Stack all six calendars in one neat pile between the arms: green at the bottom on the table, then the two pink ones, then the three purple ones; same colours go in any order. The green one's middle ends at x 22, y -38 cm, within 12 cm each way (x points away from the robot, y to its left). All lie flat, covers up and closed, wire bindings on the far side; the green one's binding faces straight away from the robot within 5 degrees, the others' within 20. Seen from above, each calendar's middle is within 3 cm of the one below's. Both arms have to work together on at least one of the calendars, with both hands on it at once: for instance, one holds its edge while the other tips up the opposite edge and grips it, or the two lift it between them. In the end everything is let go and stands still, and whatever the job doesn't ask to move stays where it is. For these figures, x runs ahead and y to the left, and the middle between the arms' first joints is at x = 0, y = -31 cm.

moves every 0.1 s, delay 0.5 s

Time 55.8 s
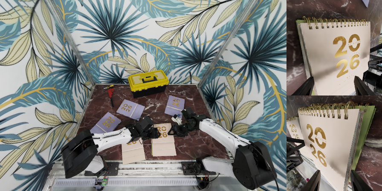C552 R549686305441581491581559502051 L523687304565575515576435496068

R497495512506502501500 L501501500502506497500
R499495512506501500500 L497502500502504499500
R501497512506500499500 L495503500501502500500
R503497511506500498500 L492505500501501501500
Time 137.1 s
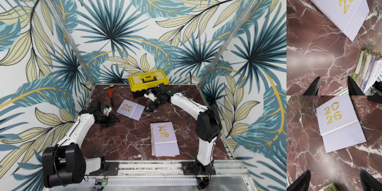C552 R508674352437578504552538577084 L452678322553582521578443524047

R469515520511488505507 L484515502498500495500
R473512515509490505500 L488513501498500495500
R476508512508491505500 L492512500498500495500
R479506509507493504500 L495511500498500496500
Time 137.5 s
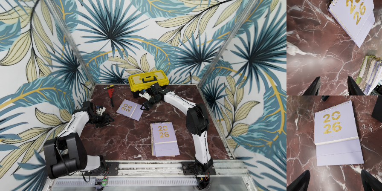C552 R500680359435576503541532585085 L442682324553581524577442528047

R481505507506494504500 L497510500498500496500
R482504506505495504500 L498509500498500496500
R483504505504495504500 L498509499498500496500
R483505505504495504500 L499509499497500495500
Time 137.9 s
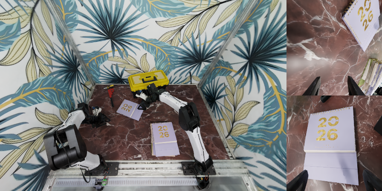C552 R493688366432574502530525592092 L433686326553581526575441530047

R483505505504495504500 L499509498497500495500
R483506505504495503500 L499509498497500495500
R484504503503496503500 L501508497497500495500
R486501501502497503500 L504507497497500496500
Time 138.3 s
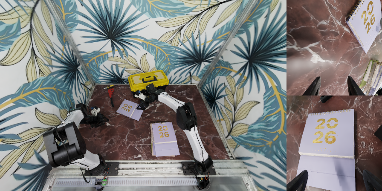C552 R491690368431573502527522594092 L431687327553580527575441530047

R488500498501498502500 L505506497497500496500
R489500498501498503500 L506506497497500496500
R489500499501498503500 L506506496496500495500
R489500499501498502500 L506506496496500495500
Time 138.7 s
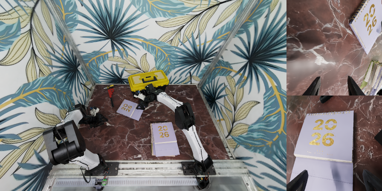C552 R489692370430572502524520595092 L429688327553580527574440530047

R490500499 L506505496496500496500
R493500500 L505503496497500497500
R497500500 L504501497
L503501497
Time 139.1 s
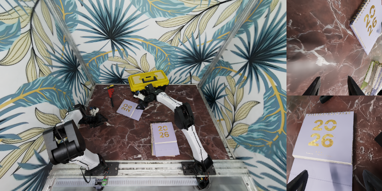C552 R488693370430572502523520595092 L428689327553580528574440530047

R501499502 L502501497
R501499502 L501501498
R501499502
R501500502
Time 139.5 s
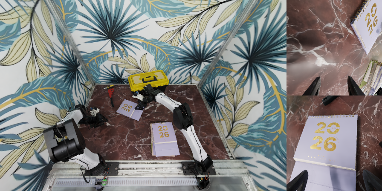C552 R485693369429571501521520596092 L429690327555579526573439531047

R502500501
R502502500
R502502500
R502502500
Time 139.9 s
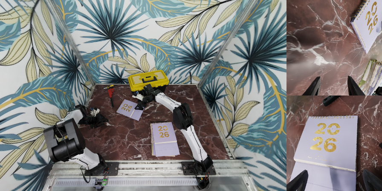C552 R485693370429570501521519596092 L429690327556579525572438532047

R502502500
R502502500
R502502499
R501502499
R501502499
R501502499
R501502499
R501502499
R497501501
R493501503500499500500
R495511502499499499500
R498519499498499499500
R500521496497500498500
R500521496
R500519497
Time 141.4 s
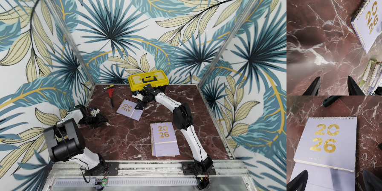C552 R485693370429570501521519596092 L429690327556579525572438532047

R499517498499499500500
R501519495
R502523492497500497500
R499514487498501498500
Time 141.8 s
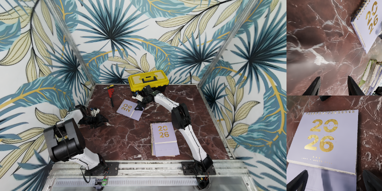C552 R485698370430571499521521595092 L429690327556579525572438532047

R497505481498501497500
R492505468495504496500
R486506456493505495500
R482506451493508495500
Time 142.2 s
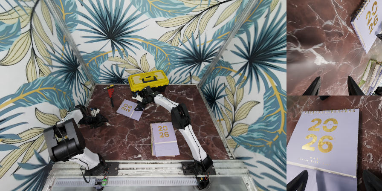C552 R484699371428570500520520596092 L429690327556579525572438532047

R479505453494511496500
R480505458495514496500
R483505464496515496500
R488505474496513496500
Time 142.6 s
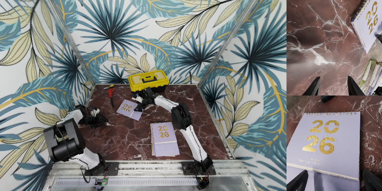C552 R483699369426568503520518596092 L429690327556579525572438532047

R491505478496512496500
R494505480496511497500
R495505479496510496500
R495505477496508496500
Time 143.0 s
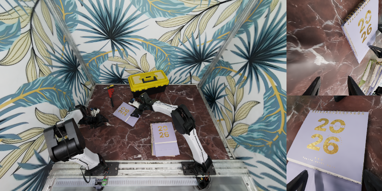C552 R477699356428569507528519594092 L429690327556579525572438532047

R495505478495506496500
R497504478496506497500
R497504478496506497500
R497504478496505497500
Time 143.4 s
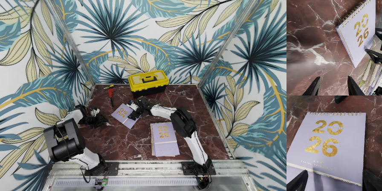C552 R473699352429569515537519591092 L429690327556579525572438532047

R497504479495504496500
R499504482495503496500
R501504483496502496500
R502504484496501497500
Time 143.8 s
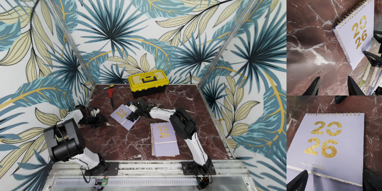C552 R471699350430569519542518589092 L429690327556579525572438532047

R502504484496500497500
R502504484496500497500
R502504484496500496500
R502504485496500497500
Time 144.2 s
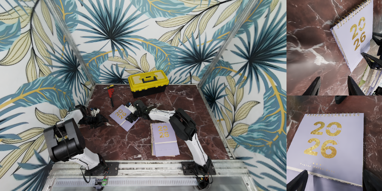C552 R470699348431569522546518587092 L429690327556579525572438532047

R503504487496500497500
R503504489496500497500
R503504493497500498500
R502504497
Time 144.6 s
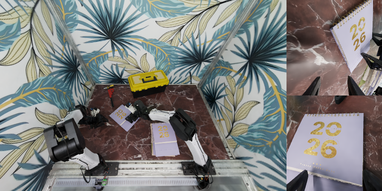C552 R470699347431569523547518586092 L429690327556579525572438532047

R502503498
R502503499
R501503499
R501503499
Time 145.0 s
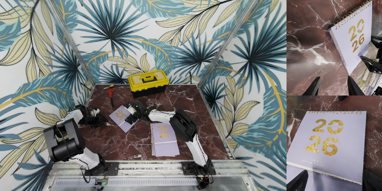C552 R470699345432570522547519586092 L429690327556579525572438532047

R501502499
R501502499
R501502499
R501502499
R501502499
R501502499
R501502499
R501502499
R498502485500504499500
R495501471500508499500
R495501473500508499500
R489500477501511500500
R487499484502516501500
R485498485502521501500
R480497480502523501500
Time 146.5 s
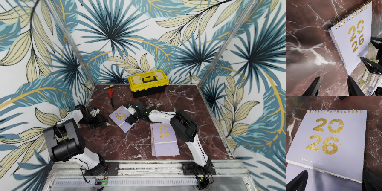C552 R470699342433571522549520585092 L429690327556579525572438532047

R475499480502525502500
R474501482502527502500
R474502488502527502500
R475503493503527502500
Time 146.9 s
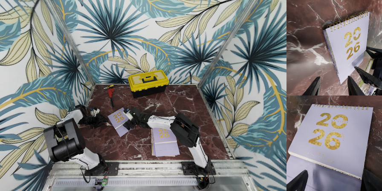C552 R468699333437572528557519580092 L429690327556579525572438532047

R478503497503525503500
R479503497503523503500
R491504502503517501500
R502506507502511499500
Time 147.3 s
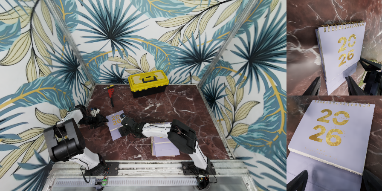C552 R461700322446573541573517567092 L429690327556579525572438532047

R505493513502503502500
R504479518503499504500
R504475520499499506500 L499500500500501500500
R500472520496500507500 L498499500
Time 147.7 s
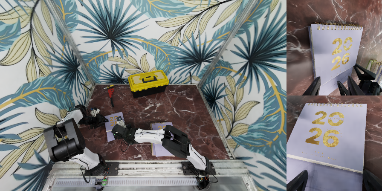C552 R456700319457573553586514550092 L429690327556579525572438532047

R497467525491502511500 L497499500500504500500
R495462527488504513500 L495497500501505500500
R493460530485505516492 L493496501501506500500
R492458531484506517492 L492494501502506501500
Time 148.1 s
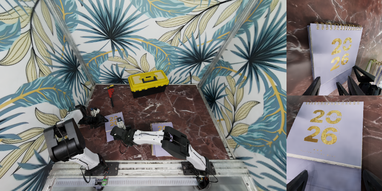C552 R457700317459574553587514548092 L429690327556579525572438532047

R489459530483506519492 L492494501501506501500
R485459529483505520500 L492495500501506500500
R481461529484505521494 L492496500501506500500
R480464530485504522495 L492496499501506500500
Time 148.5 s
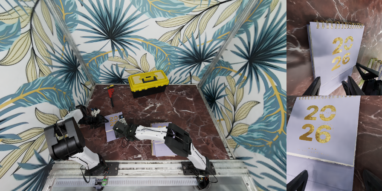C552 R459700318458580543586520546092 L430691326557578523572438531047

R481472529485504520493 L492495499500507500500
R483479528487504518495 L493495499500506500500
R482480526491503516500 L494495499500505500500
R482477526493503516500 L495496497500504500500
